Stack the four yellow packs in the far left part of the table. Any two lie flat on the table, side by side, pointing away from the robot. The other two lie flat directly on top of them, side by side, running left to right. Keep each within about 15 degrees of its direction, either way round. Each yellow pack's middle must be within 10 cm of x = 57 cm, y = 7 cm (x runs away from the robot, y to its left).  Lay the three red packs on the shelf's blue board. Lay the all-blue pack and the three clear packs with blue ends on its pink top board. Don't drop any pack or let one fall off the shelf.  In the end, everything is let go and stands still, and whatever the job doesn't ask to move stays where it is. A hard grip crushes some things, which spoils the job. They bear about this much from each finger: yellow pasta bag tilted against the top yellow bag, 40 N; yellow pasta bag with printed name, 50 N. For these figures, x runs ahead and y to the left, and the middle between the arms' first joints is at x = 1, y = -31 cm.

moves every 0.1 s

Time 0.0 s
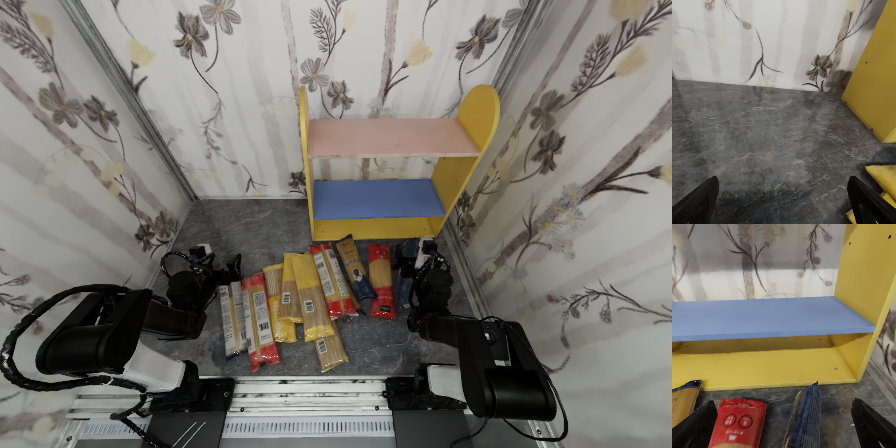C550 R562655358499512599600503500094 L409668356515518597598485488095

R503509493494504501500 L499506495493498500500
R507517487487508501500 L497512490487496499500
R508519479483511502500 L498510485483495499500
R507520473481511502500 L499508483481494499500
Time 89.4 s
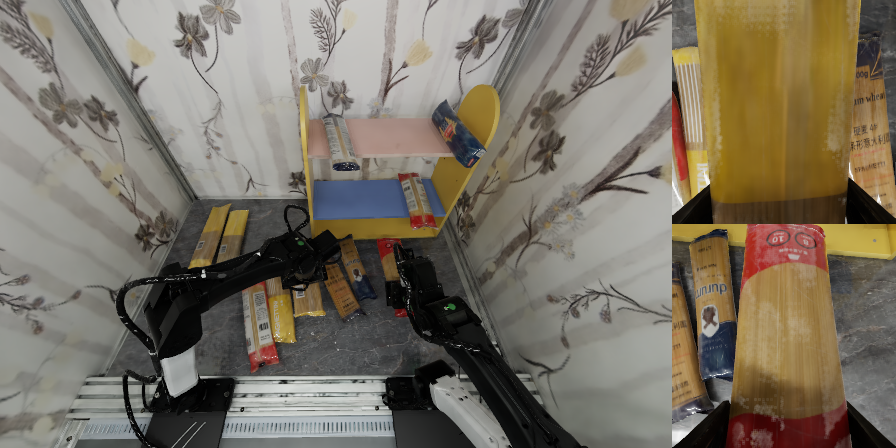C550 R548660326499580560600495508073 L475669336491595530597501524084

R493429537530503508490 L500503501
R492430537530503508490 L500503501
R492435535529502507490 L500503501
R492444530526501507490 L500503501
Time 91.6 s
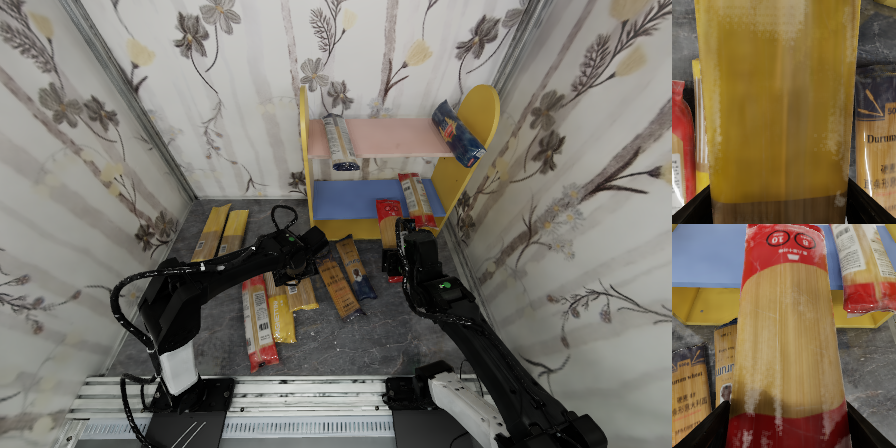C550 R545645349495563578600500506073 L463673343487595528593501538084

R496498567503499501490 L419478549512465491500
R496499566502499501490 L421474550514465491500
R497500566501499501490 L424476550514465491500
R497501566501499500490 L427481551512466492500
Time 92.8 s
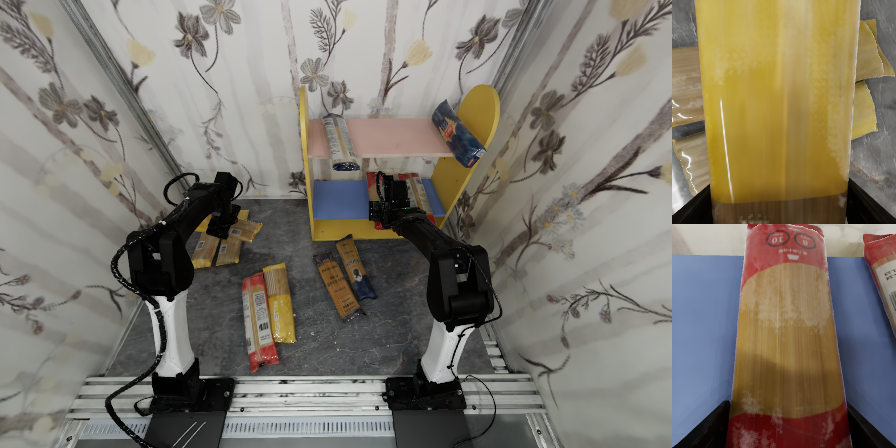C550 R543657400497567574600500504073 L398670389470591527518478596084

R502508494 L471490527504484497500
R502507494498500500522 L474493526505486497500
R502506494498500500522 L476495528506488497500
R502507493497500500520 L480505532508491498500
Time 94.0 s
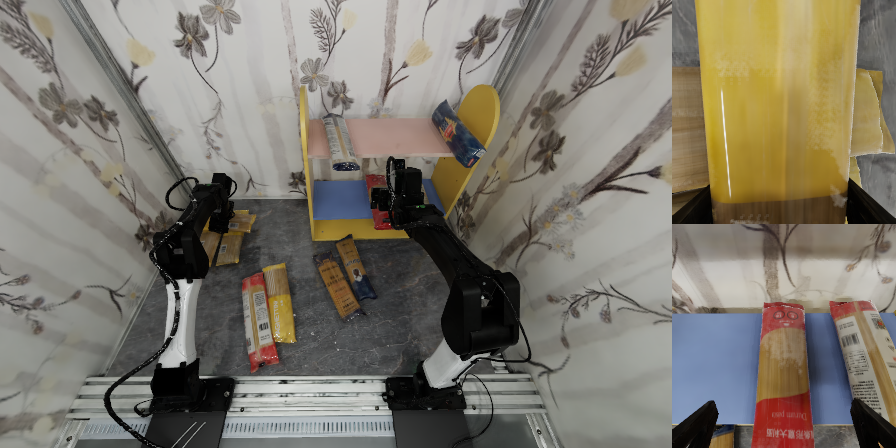C550 R544632394495552585600502505093 L386686405467590527502472596085

R504554467478500497500 L498490506505499499511
R503558471477500497500 L498490506504499499508
R503552473479500497500 L499492502503499498500
R502549474480500498500 L499486501503499498500
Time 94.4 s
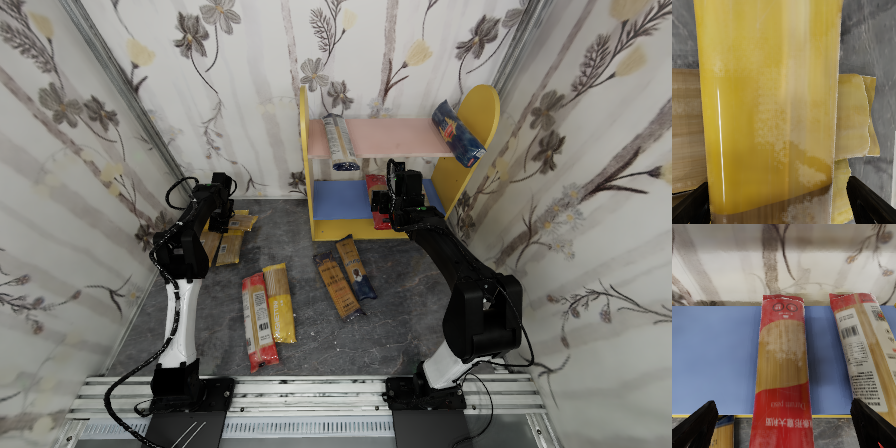C550 R544634392495555583600502505093 L386685407466589529502470595094

R502548475480500498500 L500480501503499498500
R502544476482500498500 L500469500504499498500
R501532481485500498500 L500459499505499498500
R501523485489500499500 L501451495505500498500
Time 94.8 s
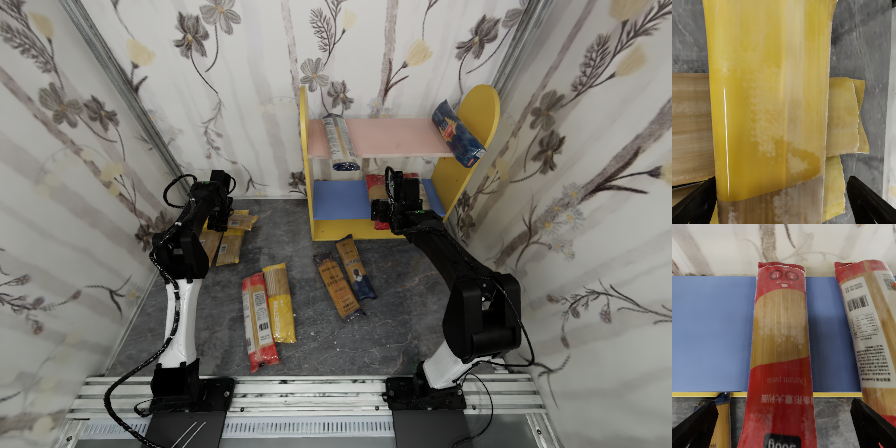C550 R544642388496564577600501504093 L386681406465589529501469595094

R500515489492500499500 L501443492506500497500
R500511492494500499500 L501444492507500497500
R499507495496500500500 L501451494506500497500
R500504498 L502470494503500497500
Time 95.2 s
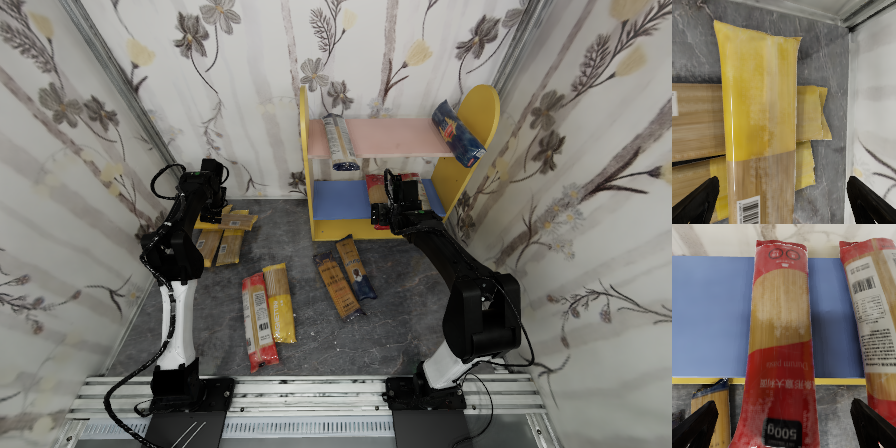C550 R544645386497568573600500505093 L385667406465586536501462593094

L503489494500500497500
L503500493498501497500
L503500494498501497500
L503497495499501497500
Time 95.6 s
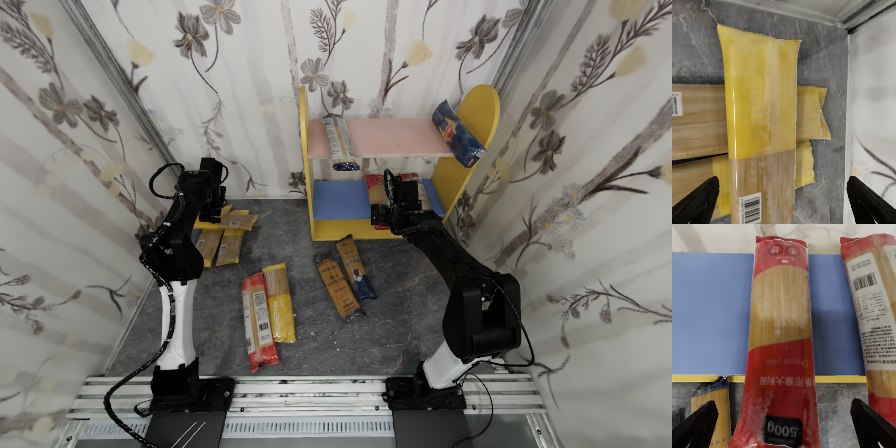C550 R544646386497569573600500505093 L385667405465587535501463593094

L503494497500501497500
L503495497500501497500
L503495497
L503497498
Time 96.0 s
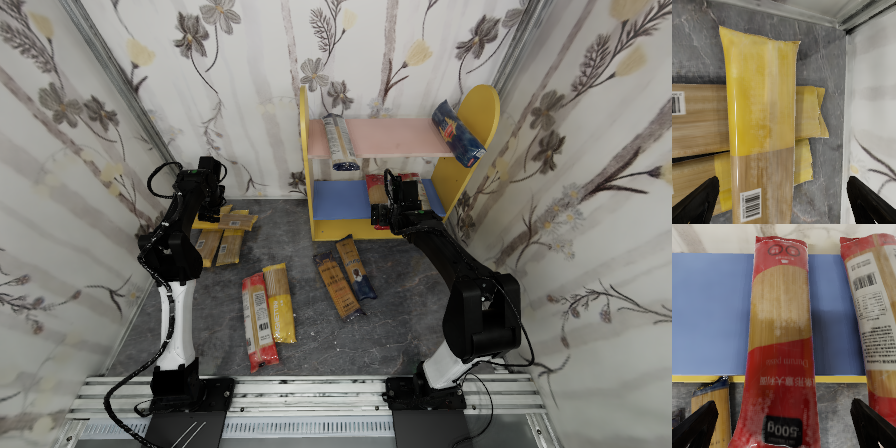C550 R544646386497569573600500504093 L385665405466587535501462593094

L503500499
L502504499
L501504500
L501504500
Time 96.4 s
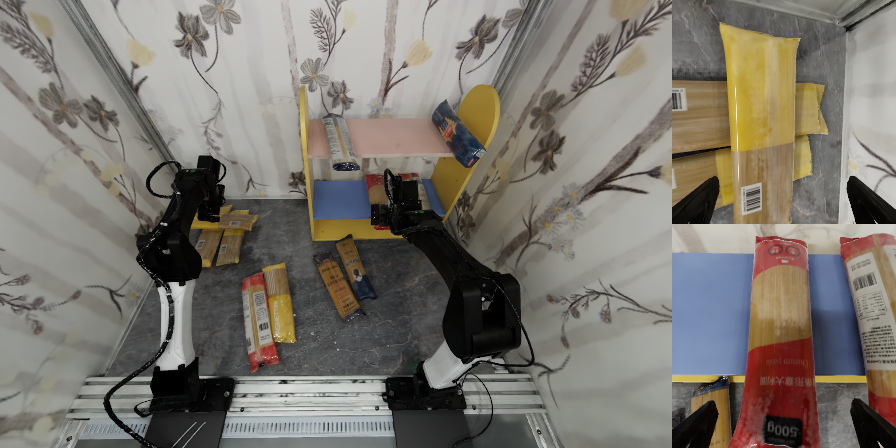C550 R544646386497569573600500504093 L386664404467588536501462593094

L500503500
L500503500
L500503500
L500503500
L500503500
L500503500
L500502500
L500500501
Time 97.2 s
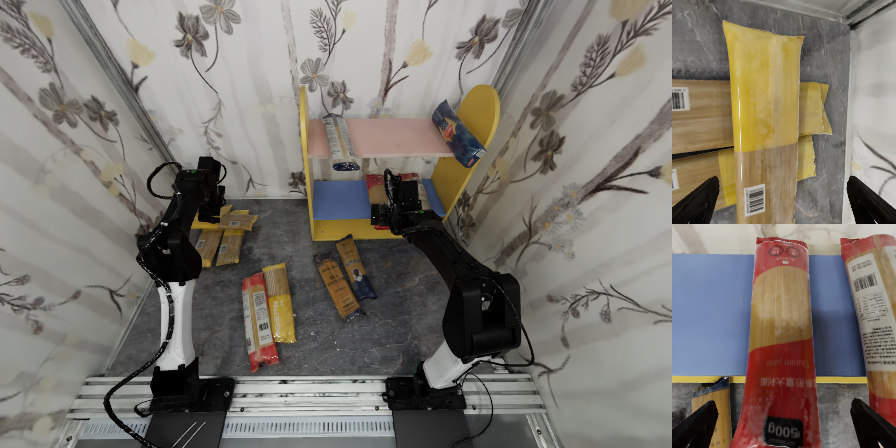C550 R544646386496568573600501505093 L386665404467588534501464593094

L500499502
L500499502
L500499502
L499499502
R500499492 L503499499501503501500
R501499483 L506499496501506502500
R503499461500501500500 L512499485500510503500
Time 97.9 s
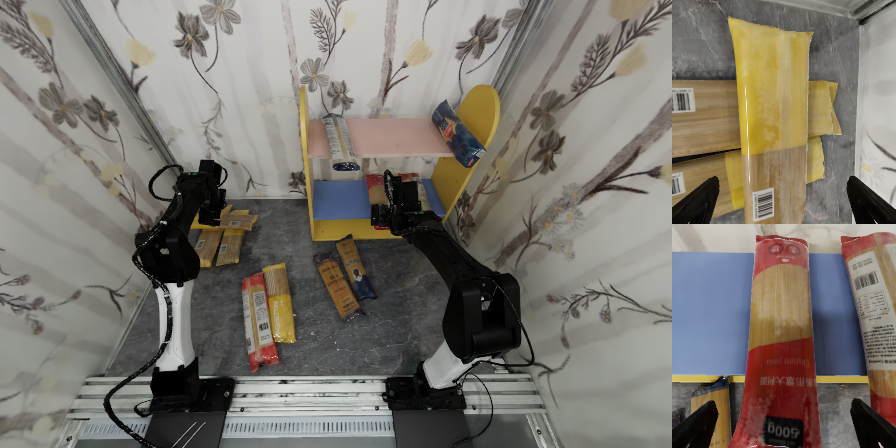C550 R545647384496569572600501505093 L386669401468589532503467594094

R505498439 L517492480501513504500
R500495428503500500500 L523488473502517505500
R496495429505499500500 L529488471503520505500
R484515442505495500500 L535494462501523506500
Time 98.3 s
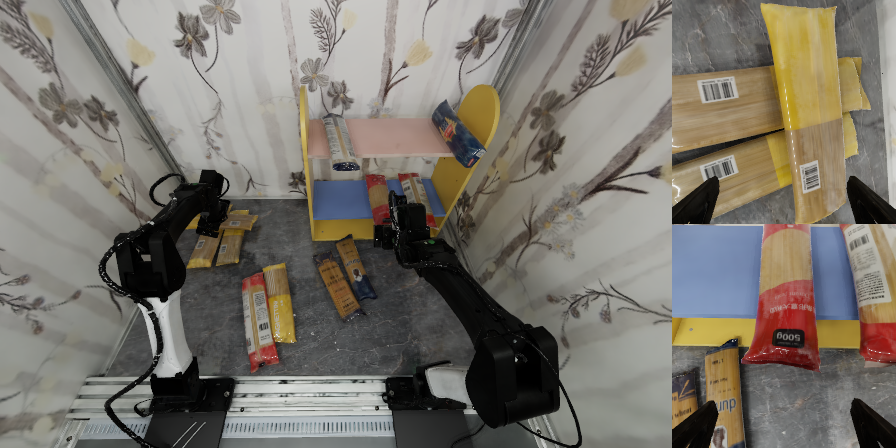C550 R544647363494567574600501507093 L392668388470589533519471594094

R476534455504493500500 L537499457499525507500
R469551467503491499500 L539503449498527507500
R465555473503490500500 L540504445497528507500
R469546479505491500500 L540504442497528507500
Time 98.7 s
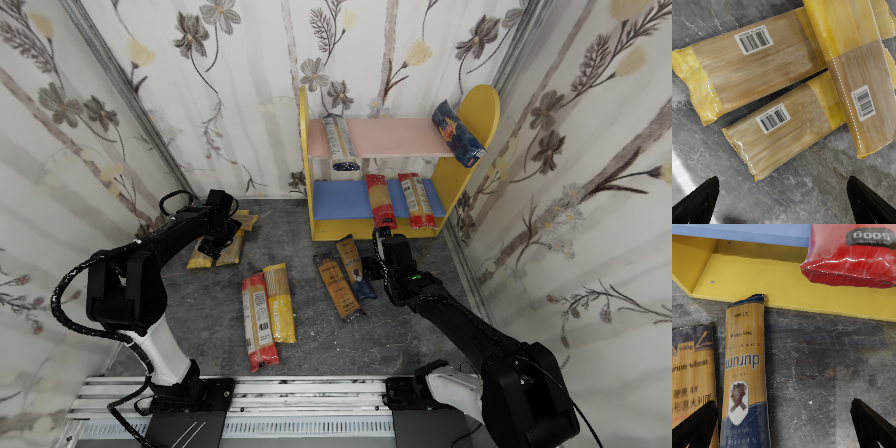C550 R533665350485569571598501520093 L404670368474590535545479587094

R473537484506492501500 L540505442496527507500
R482525491505495501500 L540507440496527507500
R489519493503497500500 L539509438495526508500
R496508497 L536510436494525508500
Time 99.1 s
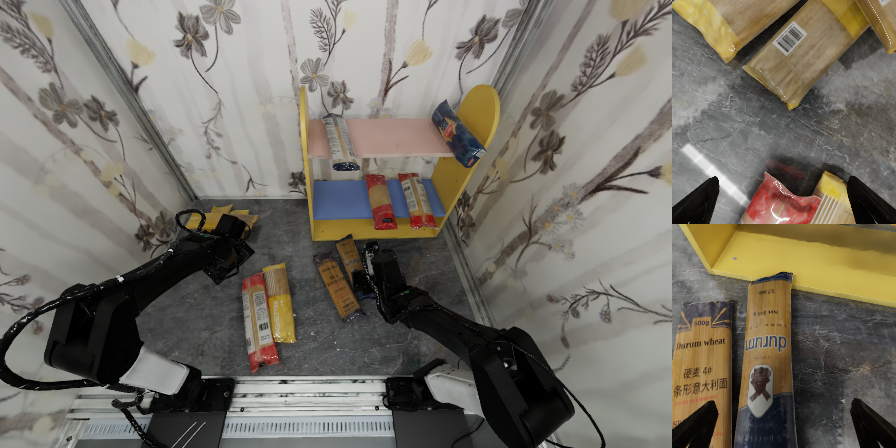C550 R526673346479567571596501527093 L418672347481590538569485571094

R500505497 L535511435494524509500
R503505496 L533512434493523509500
R504507495 L531514431491522510500
R504508494 L525513438491519509500
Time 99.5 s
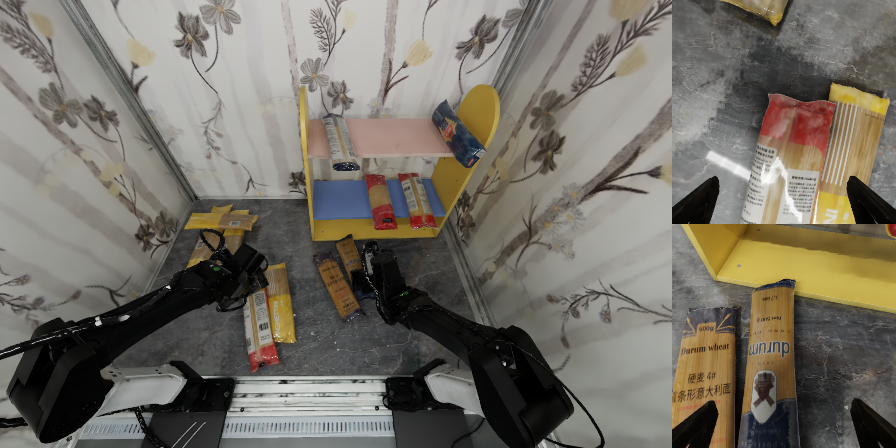C550 R526673347478565572596502528093 L432673327487591539588492547094

R504508494 L520513444492516509500
R503507495 L510511459494511508500
R502503497 L504510470495507507500
L496507483496502506500
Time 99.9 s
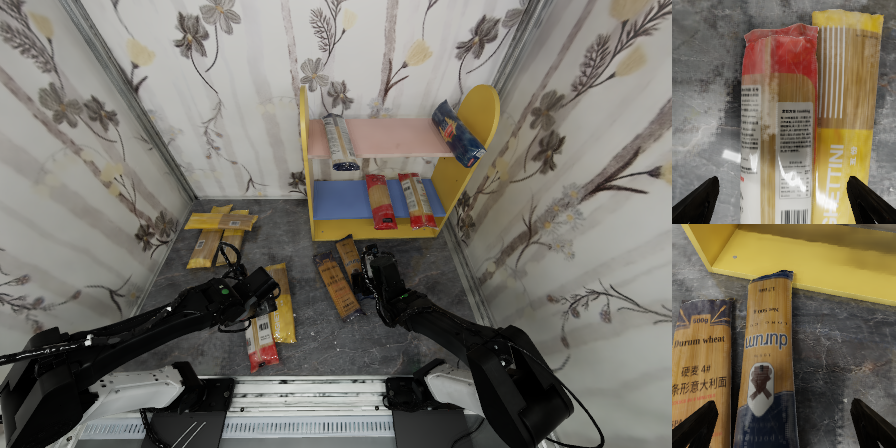C550 R527675346480567572596500527093 L439675315490592537594497533094

L492506490497499505500
L491505493498498505500
L492505494498499505500
L492505494498499505500
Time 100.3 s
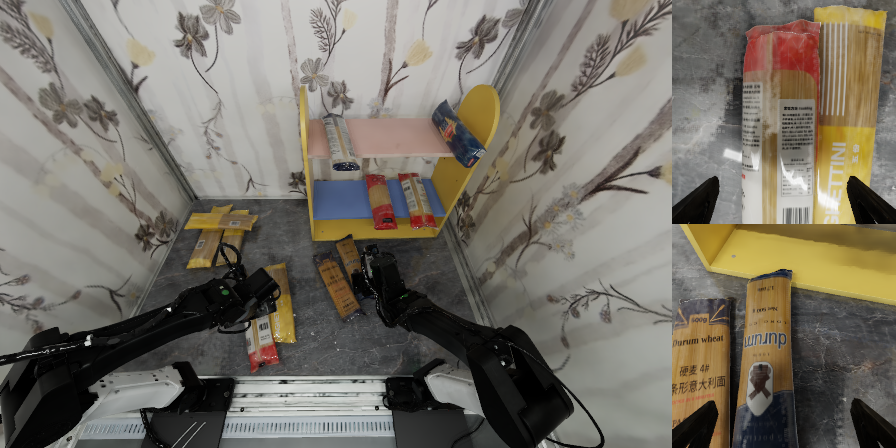C550 R527675345480567572596500526093 L438675315490592537594497533094

L492505494498499505500
L493505494498499504500
L495504496499499503500
L497502498
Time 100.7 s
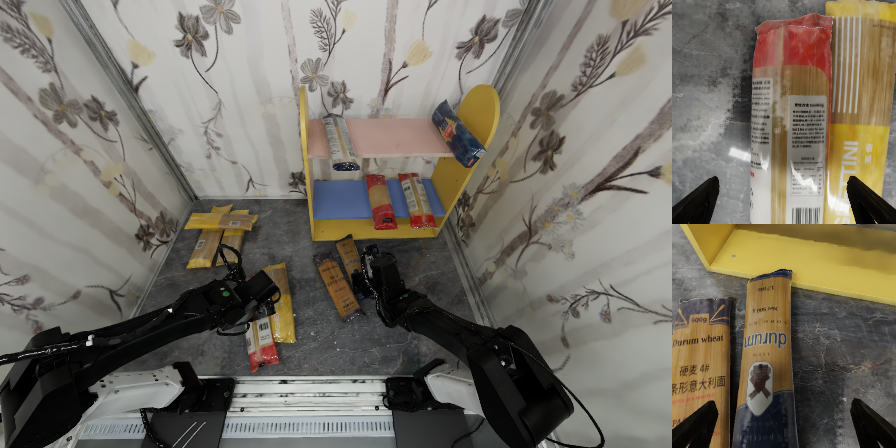C550 R527675345480567572596500526093 L437676313487592536594501534094

hold
hold
hold
hold
hold
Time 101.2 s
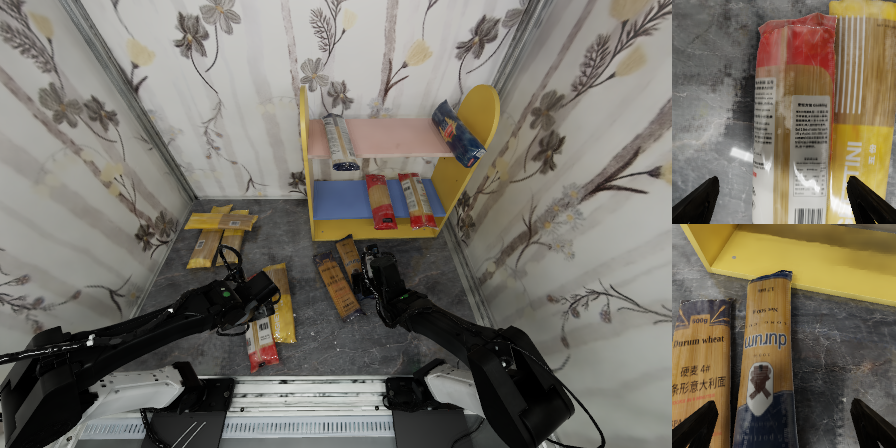C550 R527675345480566572596500526093 L436676313486592535594502534094

hold
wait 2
R498506502501499501500 L503507503
R496512504502499501500 L504513505501502499500
R496525504 L504521505
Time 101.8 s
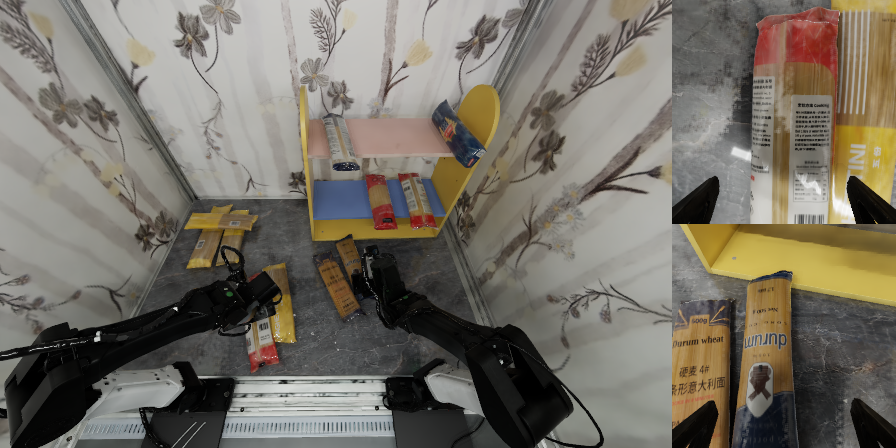C550 R527677346480566573596500527093 L436679313485593535594503534094

R495535504501498501500 L504523505
R496536503 L502520504501502498500
R495530504502497501500 L499516503501502498500
R498518507503497502500 L492511500501502499500
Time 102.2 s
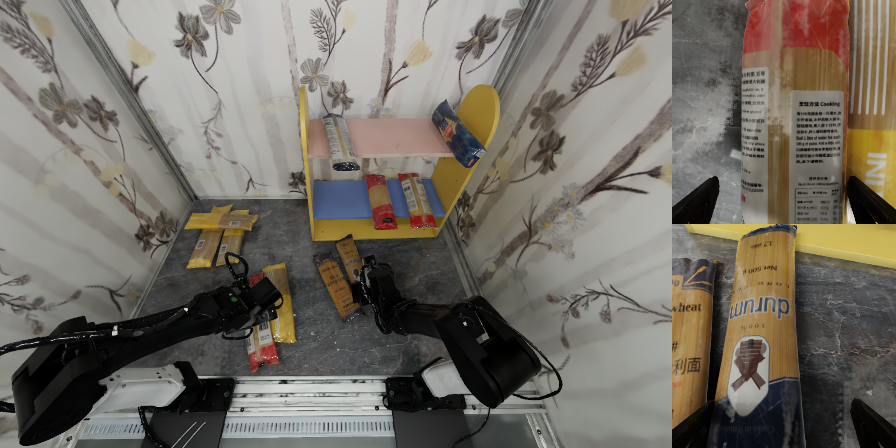C550 R527690344480569570596500527093 L436685313486592535595502532094

R501511508503496502500 L484509495
R509506509503497502500 L478506493
R516507509 L474506490
R517508508501501499500 L474506489497501502500
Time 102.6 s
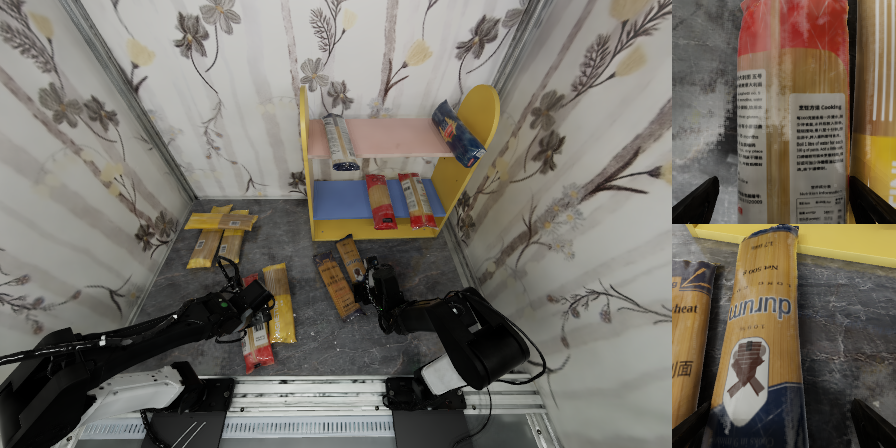C550 R528691346476566571596503529094 L432686313488592538594499533094

R516509506500503497500 L477505489497500501500
R507511502500502497500 L488500493498500501500
R503513500499502497500 L496496496498499502500
R501514499499502496500 L498484498501496503500
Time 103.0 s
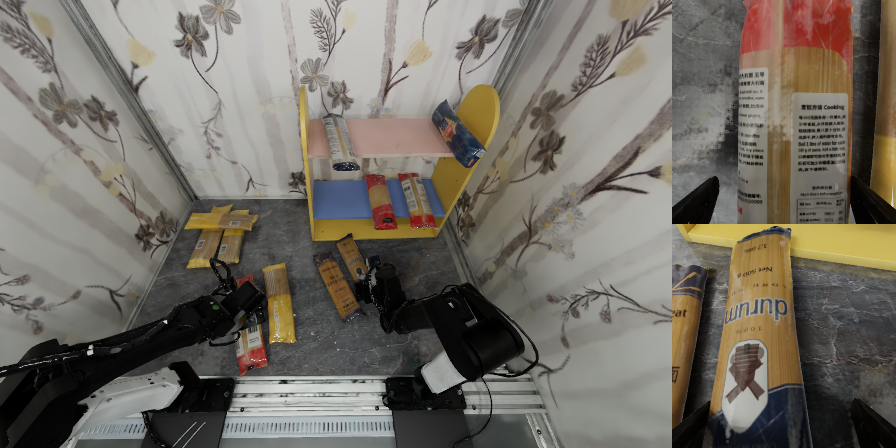C550 R529692347476564573596503529094 L428686312487592538594500534094

R500514497498502496500 L496472500506492504500
R501511497498501497500 L499469495517490503500
R501509498 L502469491527488502500
R501509498 L507477484530491501500
